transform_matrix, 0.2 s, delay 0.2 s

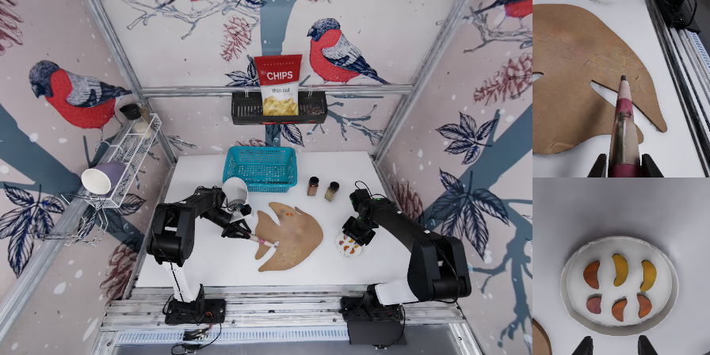R 233 -284 67, 0 1 -100, -70 -71 -1, 31. L 248 132 99, -27 -78 -56, -95 12 30, 24. Camera -118 60 891, 63 -1 -77, -1 -100 0
right matrix: 0.713 -0.701 0.003 0.233 -0.701 -0.713 0.011 -0.284 -0.005 -0.010 -1.000 0.067; gripper: 0.031
left matrix: 0.170 -0.947 -0.274 0.248 -0.609 0.118 -0.785 0.132 0.775 0.300 -0.556 0.099; gripper: 0.024

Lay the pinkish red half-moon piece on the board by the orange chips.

right matrix: 0.713 -0.701 -0.016 0.230 -0.701 -0.713 -0.001 -0.286 -0.011 0.012 -1.000 0.065
left matrix: 0.201 -0.938 -0.284 0.243 -0.583 0.119 -0.804 0.129 0.787 0.327 -0.523 0.103; gripper: 0.000
